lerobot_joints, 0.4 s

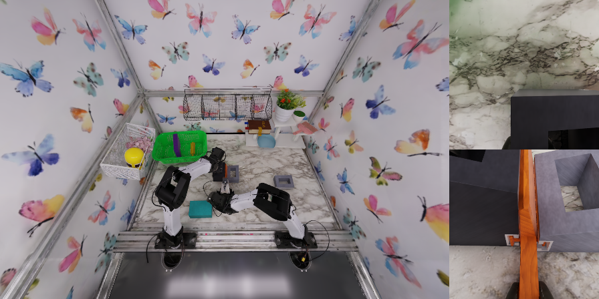R joints 69 125 68 -3 54 54, 285 49 13, 85 -3 -52, -3 -100 2, 12. L joints -29 110 74 -29 -13 -25, 402 120 68, 48 -1 -88, -3 -100 -1, 20. Camera -124 59 888, 64 0 -77, 0 -100 0
{"right_j1.pos": 68.6, "right_j2.pos": 125.3, "right_j3.pos": 68.0, "right_j4.pos": -3.5, "right_j5.pos": 54.3, "right_j6.pos": 53.5, "right_grip.pos": 13, "left_j1.pos": -29.4, "left_j2.pos": 109.6, "left_j3.pos": 74.1, "left_j4.pos": -29.0, "left_j5.pos": -13.3, "left_j6.pos": -25.4, "left_grip.pos": 21}

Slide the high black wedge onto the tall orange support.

{"right_j1.pos": 68.1, "right_j2.pos": 125.3, "right_j3.pos": 67.8, "right_j4.pos": -2.8, "right_j5.pos": 54.1, "right_j6.pos": 52.9, "right_grip.pos": 40, "left_j1.pos": -29.4, "left_j2.pos": 109.8, "left_j3.pos": 74.4, "left_j4.pos": -29.9, "left_j5.pos": -12.9, "left_j6.pos": -25.5, "left_grip.pos": 48}
